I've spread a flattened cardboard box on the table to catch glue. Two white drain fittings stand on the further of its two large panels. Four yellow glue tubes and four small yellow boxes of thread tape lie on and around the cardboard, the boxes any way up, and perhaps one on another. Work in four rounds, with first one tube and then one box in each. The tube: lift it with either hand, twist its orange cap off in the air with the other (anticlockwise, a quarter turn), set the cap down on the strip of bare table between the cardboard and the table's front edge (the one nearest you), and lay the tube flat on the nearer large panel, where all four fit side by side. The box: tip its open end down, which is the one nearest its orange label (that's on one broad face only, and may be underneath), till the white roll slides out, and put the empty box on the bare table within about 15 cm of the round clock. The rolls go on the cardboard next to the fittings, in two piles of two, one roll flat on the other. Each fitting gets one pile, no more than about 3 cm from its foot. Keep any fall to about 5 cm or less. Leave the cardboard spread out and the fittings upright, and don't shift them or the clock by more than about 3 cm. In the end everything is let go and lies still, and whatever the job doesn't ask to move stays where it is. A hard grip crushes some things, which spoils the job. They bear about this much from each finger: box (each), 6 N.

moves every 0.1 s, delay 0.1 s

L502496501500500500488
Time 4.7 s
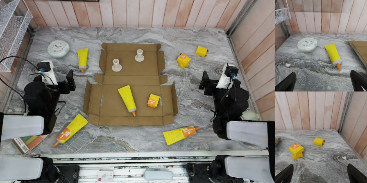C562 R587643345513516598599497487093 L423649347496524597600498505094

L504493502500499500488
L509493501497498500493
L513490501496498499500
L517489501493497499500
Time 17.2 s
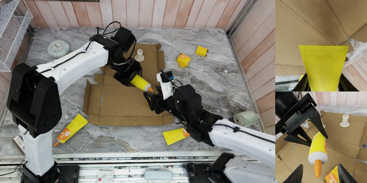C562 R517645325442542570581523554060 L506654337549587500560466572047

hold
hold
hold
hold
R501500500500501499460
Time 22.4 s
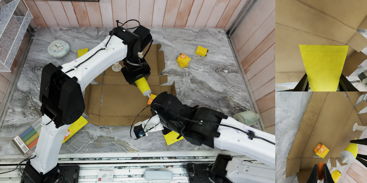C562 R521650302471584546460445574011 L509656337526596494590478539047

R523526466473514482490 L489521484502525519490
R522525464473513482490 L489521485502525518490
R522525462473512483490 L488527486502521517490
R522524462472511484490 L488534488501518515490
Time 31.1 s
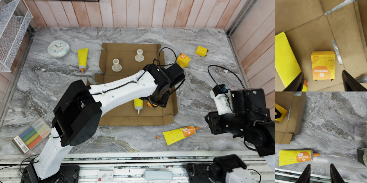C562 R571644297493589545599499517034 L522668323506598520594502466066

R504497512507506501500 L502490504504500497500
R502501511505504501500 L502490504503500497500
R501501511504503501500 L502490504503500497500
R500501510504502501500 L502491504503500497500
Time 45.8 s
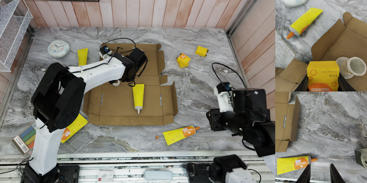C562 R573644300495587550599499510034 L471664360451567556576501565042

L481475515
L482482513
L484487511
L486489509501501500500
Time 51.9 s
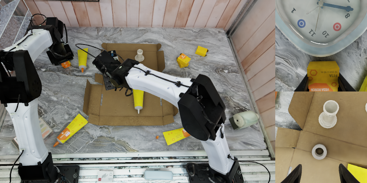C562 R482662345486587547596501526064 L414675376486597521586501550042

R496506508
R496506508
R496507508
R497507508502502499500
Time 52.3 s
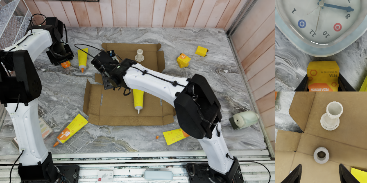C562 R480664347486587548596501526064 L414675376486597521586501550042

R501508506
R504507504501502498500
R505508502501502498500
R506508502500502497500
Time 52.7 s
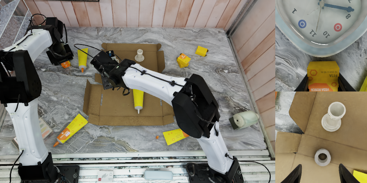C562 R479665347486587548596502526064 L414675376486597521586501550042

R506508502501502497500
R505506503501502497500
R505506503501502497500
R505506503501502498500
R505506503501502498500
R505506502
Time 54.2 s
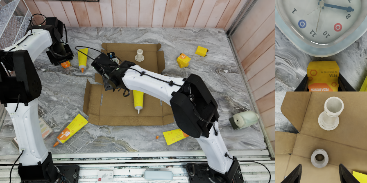C562 R481667347488587548597499525064 L414675376486597521586501550042

R498505502 L500500500500500500524
R497508503 L500500500500500500513
R497511503
R497511503
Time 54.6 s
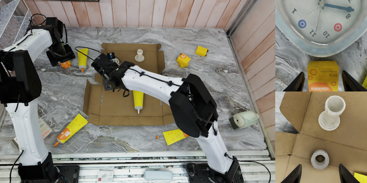C562 R480669347489587548597499525064 L414675376486597521586501550065

R496508503
R496507504
R497507504
R497507503
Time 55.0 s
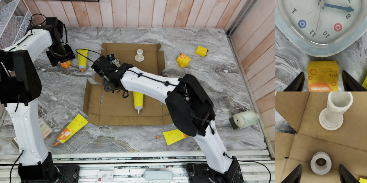C562 R480672348489587548597499525064 L414675376486597521586501550065

R497506503
R498504503500499500491
R498502502500499500491
R498501502500499500495
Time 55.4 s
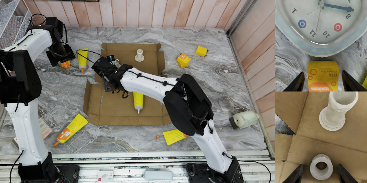C562 R480674348489587548597499524056 L414675376486597521586501550065

R498499501
R498498501
R498499501
R498499501
R498499501
R498499501
R498498501
R498498501
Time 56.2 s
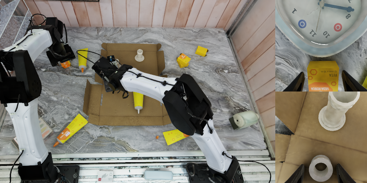C562 R480674349489587548597499525056 L414675376486597521586501550065

R498497501
R498497501
R498498501
R498499500
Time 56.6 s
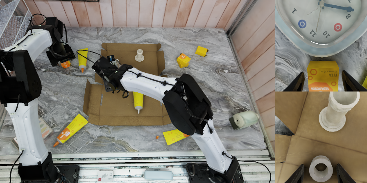C562 R479674349489587548597499525056 L414675376486597521586501550065

hold
hold
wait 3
R500500500500500500473 L500491502501500500500
R500500500500500500473 L500482505503500500500
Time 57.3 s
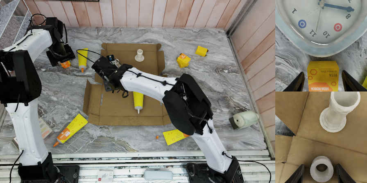C562 R479674349488587548597499525050 L414675376486597521586501550065

R500500500500500500486 L500472505503500500500
R500500500500500500495 L500461506505500500500
R501493499500500500495 L500456505506500501500
R502486499500500500495 L500455500505501501500
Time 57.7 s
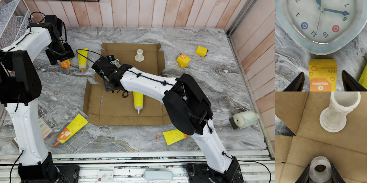C562 R479673349488587548597499525034 L414672376486597521586501550065

R503483501499500499505 L501459494506505502500
R503481504 L501463491508508502500
R503480510499501499500 L502468489510512503500
R505484513498502498500 L502473492512516504500
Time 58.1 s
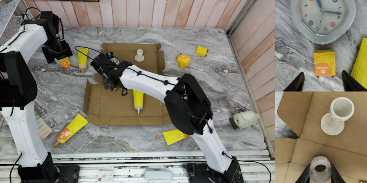C562 R478668351487586549597500525034 L414665371486596523589502545065

R506495514498502497500 L501474502516519505500
R508506511497502496500 L500473511518521505500
R507514506497501496500 L500472519518519504500
R504515505498501497500 L500472524517517503500
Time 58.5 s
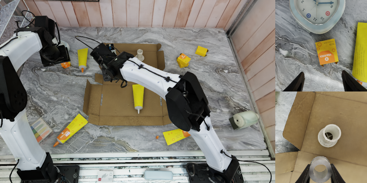C562 R479666357489586549598500522034 L414662369489594534596501529065

R504514501 L500475523515514502500
R503512499499500499500 L501477520513512502500
R502510498 L501478518512510501500
R503513498 L501476519512509501500
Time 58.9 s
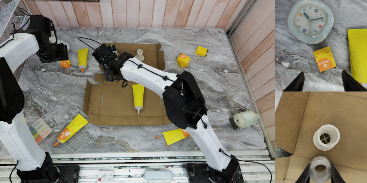C562 R480669358490587549598500521034 L413661372492591541598501519065

R504515497 L500476521511508501500
R504516497 L500476521511506501500
R504514496 L500477519510505501500
R504512496 L500480517509503500500
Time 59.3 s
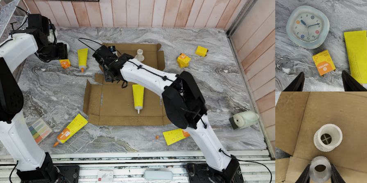C562 R479671359489586549598500521034 L413660374494590544599501512065

R504510496 L501484514508502500500
R504509496 L500487512507501500500
R504509497 L501490510506501500500
R504509497 L501492508505501500500
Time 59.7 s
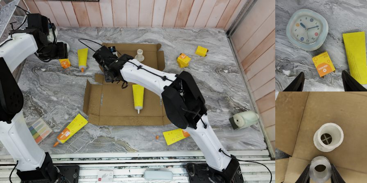C562 R479671358489586549598500521034 L413659375495589545599501511065

R503507498 L501492508504501499500
R501505499 L501492507504501499500
R500503500 L501492507504501500500
L501492507504501500500
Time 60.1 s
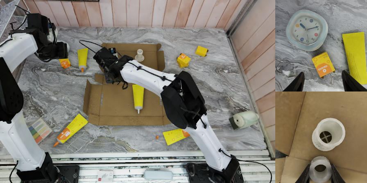C562 R480673358490587548598499521034 L413659375495589546599500510065

L500492507504501500500
L500492507504501500500
L501492507504500500500
L500492507504500500500
L500493505503500500500
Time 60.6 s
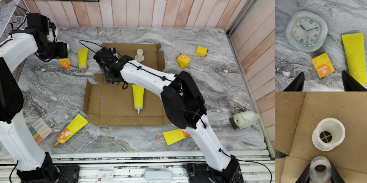C562 R480673358490587548598499521034 L414659376495588547600500510065

L500494504
L500495503
L500495502
L500495502
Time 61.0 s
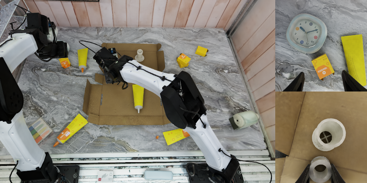C562 R480673358490587548598499521034 L414659377495588548600500510065

L500495502
L500496502
L500497501
hold
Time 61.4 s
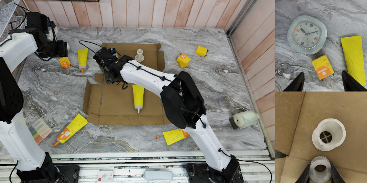C562 R480673358490587548598499521034 L414658377495587548600500510065

hold
hold
R500500500500500500524 L501497495500501500510
R500500500500500500524 L503494490500502500510
R498490502501500501515 L505495479499504500505
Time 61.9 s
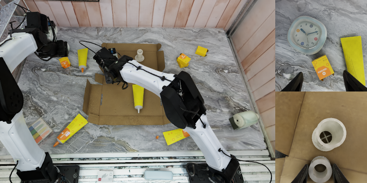C562 R480674358491587548598499521057 L414657377496587549600500510074

R496479503502500503500 L508500468496506500500
R496469503503500503500 L510508458493509499500
R497461502503500503500 L511512453491511499500
R499454501503500503500 L512514448490512500500
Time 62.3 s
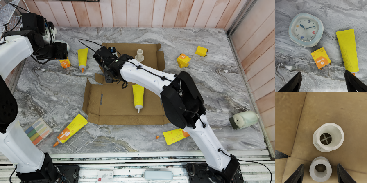C562 R479672359490587548598499521057 L415654370498587549600500504074

R500448500503500503500 L513513446490513500500
R501446499503500503500 L514512446490513500500
R501444498503500503500 L514513447490513500500
R502450498502500503500 L514514447489513500500
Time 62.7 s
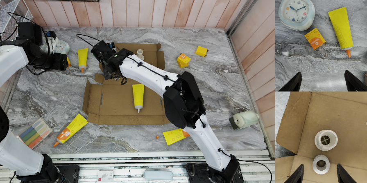C562 R479664359490587548598499521057 L419653355503590544600500492074

R502456497502500502500 L514516445489513500500
R503473496501500501500 L514516445488513500500
R504488496500500500500 L515516443488513500500
R504491496 L515515444488514500500
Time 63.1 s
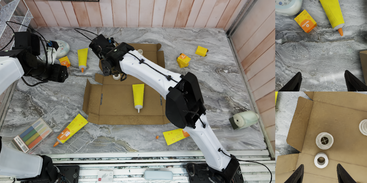C562 R479659359491587548598499521057 L421653341506592539598501481074

R503490497 L516516443488514501500
R503490497 L516516442487514501500
R502489497 L517517442487514501500
R502489497 L517517441486514501500
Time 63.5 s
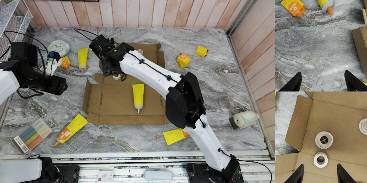C562 R479660359491587548598499521057 L423653330508593535596502472074

R502489497 L518518441486514501500
R502488498 L517518440486514501500
R501486499 L516518440486514501500
R500484500 L515517439485514502500
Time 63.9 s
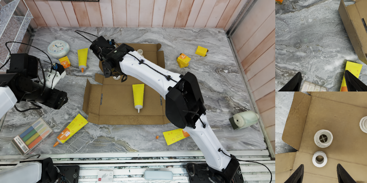C562 R480661358492588547598498521057 L427653314510595529591503460074

R499485500 L515517439485514502500
R499491500 L513518442485513503500
L511518444485511503500
R500504500 L508518450485510503500
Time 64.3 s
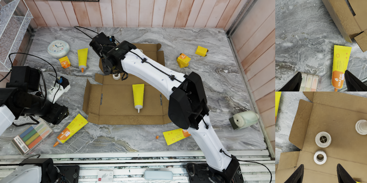C562 R480656358490587549598500521057 L430653303511596525586503450074

R500505499 L506518454486508503500
R500505500 L504519459486507504500
R500505500 L503520462487506504500
R499504500 L502520466488505503500
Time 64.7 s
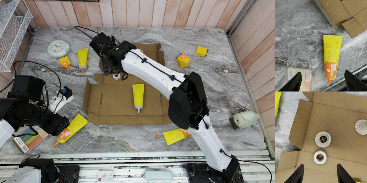C562 R480656358490587549598500521057 L433654295511597521582503443074

R499504500 L501521469488504503500
R499504500 L500520473489504503500
R499503500 L500520475489504503500
R499503500 L500520478490503503500
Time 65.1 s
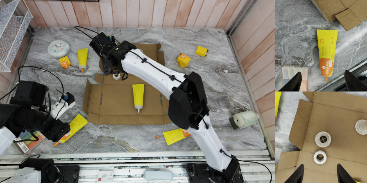C562 R480656358490587549598500521057 L433656291511598519581503441074

R499503500 L500520480491503503500
R499503500 L500521482491502503500
R499503500 L499521485492502502500
R499503500 L499518487492501502500
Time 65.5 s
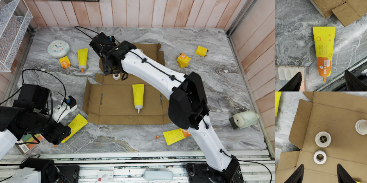C562 R480656358490587549598500521057 L434658289510598517579502439074

R500503500 L499516489492501502500
R500503500 L499514489492501502500
R500503500 L499514488492501502500
R500503500 L499513487492501502500
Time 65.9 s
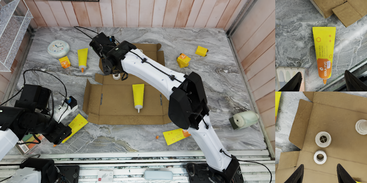C562 R480656358490587548598500521057 L434659289510598517579502439074

R500502500 L499513487492501502500
L499513487492501502500
L498512488493500501500
L498508490495500501500
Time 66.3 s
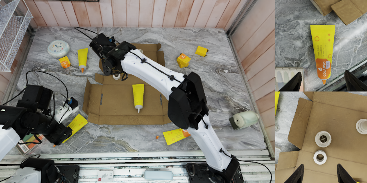C562 R480657358490587548598499521057 L434661288509599514579501438074

L499503494497500501500
L499501496
L499501497
hold
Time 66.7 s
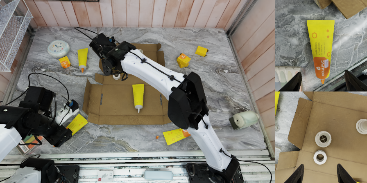C562 R480657358490587548598499521057 L434662286508599511578500438074

hold
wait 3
L500504500
L500508500
L500514501
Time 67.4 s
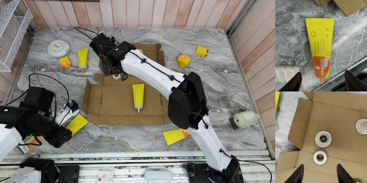C562 R480657358490587548598499521057 L433663285508599509578499438074

L501516504
L501515507
L501513509503500499500
L501510510503500499500
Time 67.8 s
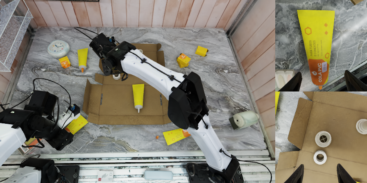C562 R480657358490587548598499521057 L433668284508599506578498438074

L501509509503500499500
L502507508504500499500
L502507507504500499500
L501507506503500499500
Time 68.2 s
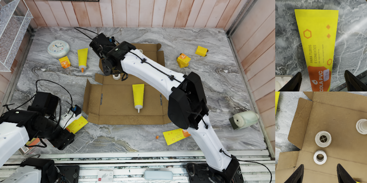C562 R480657358490587548598499521057 L433672285508599507578498438074

L501507507
L502506506
L502505506503500499500
L502502506503501499486
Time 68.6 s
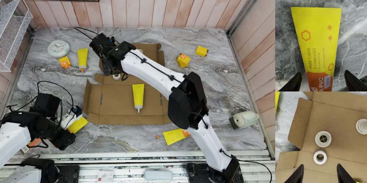C562 R480657358490587548598499521057 L433674285508599507578498438074

L501501506503500499486
L501500506503500499492
L501500505
L501500505
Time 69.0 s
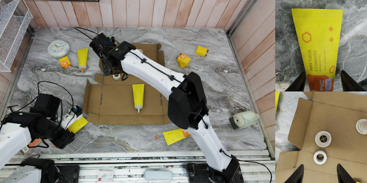C562 R480657358490587548598499521057 L433674285508599508578499438061

L501499504
L501499504
L501500502
L501500502
